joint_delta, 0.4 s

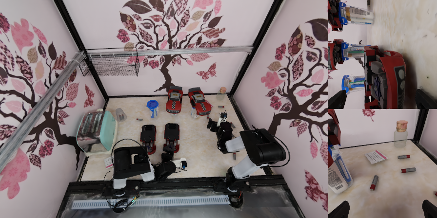R joints 5 91 16 58 15 7, 374 -315 107, 94 -17 -29, -19 -98 -4, 92. L joints -78 108 20 58 -53 58, 196 14 56, 89 -36 -29, -31 0 -95, 91. Camera -150 49 860, 65 0 -76, -3 -100 -3

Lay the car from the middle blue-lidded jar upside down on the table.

L386270510105396362501
